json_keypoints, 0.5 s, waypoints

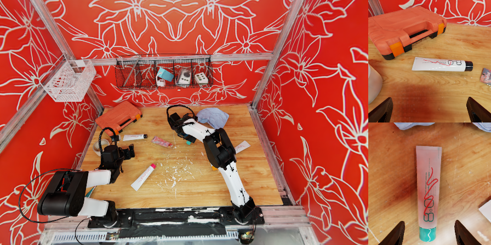R 429 -86 57, 38 -26 -89, -51 -86 3, 66. L 353 300 82, 88 6 -46, 9 -99 5, 94. Camera -146 -60 888, 64 1 -77, -2 -100 -3
{"right": {"points": [383.8, -55.2, 163.8, 451.0, -49.1, 55.6, 406.9, -122.8, 58.2]}, "left": {"points": [246.3, 293.0, 137.9, 357.9, 244.0, 85.1, 347.2, 357.0, 79.8]}}

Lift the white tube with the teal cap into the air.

{"right": {"points": [385.2, -59.0, 140.2, 455.3, -50.8, 34.1, 410.1, -123.8, 33.4]}}
